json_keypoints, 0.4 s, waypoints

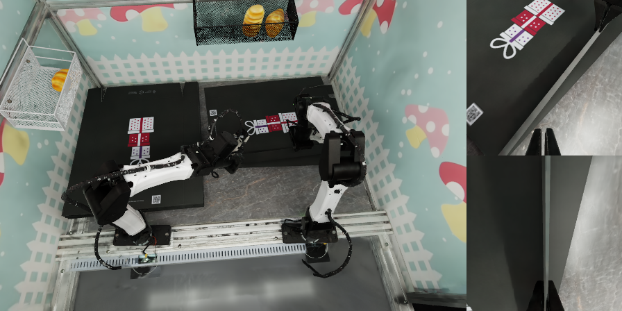R 319 -283 74, -11 0 -99, -99 -13 11, 2. L 260 -44 138, 48 -50 -72, -71 -71 2, 0. Camera -166 -7 965, 46 -2 -89, -2 -100 1
{"right": {"points": [332.6, -282.8, 193.4, 330.0, -281.2, 73.0, 308.8, -283.9, 75.3]}, "left": {"points": [201.7, 16.6, 223.7, 252.5, -51.0, 137.9, 266.7, -36.9, 137.5]}}

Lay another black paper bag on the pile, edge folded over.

{"right": {"points": [331.1, -286.8, 187.8, 318.7, -286.5, 68.0, 299.1, -287.9, 71.7]}, "left": {"points": [206.2, 15.2, 208.1, 259.6, -55.4, 126.4, 274.2, -41.2, 126.3]}}
